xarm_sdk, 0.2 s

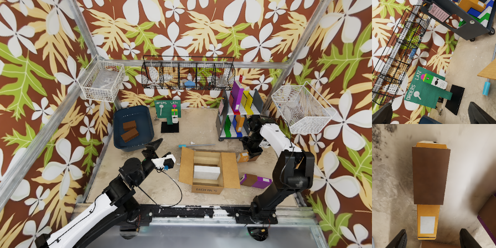R 293 -307 109, -5 0 -100, -97 -22 5, 56. L 223 142 278, 84 -53 -9, -34 -39 -85, 81. Camera -130 44 880, 63 0 -77, 1 -100 1
right.set_servo_cartesian([293.2, -306.6, 109.3, 177.2, 0.5, -77.3])
right.set_gripper_position(511)
left.set_servo_cartesian([223.4, 141.8, 278.0, -96.2, -30.8, -119.3])
left.set_gripper_position(738)

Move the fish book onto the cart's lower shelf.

right.set_servo_cartesian([299.5, -311.3, 119.0, 179.9, -1.6, -80.6])
right.set_gripper_position(518)
left.set_servo_cartesian([223.4, 141.8, 278.2, -96.2, -30.8, -119.3])
left.set_gripper_position(740)
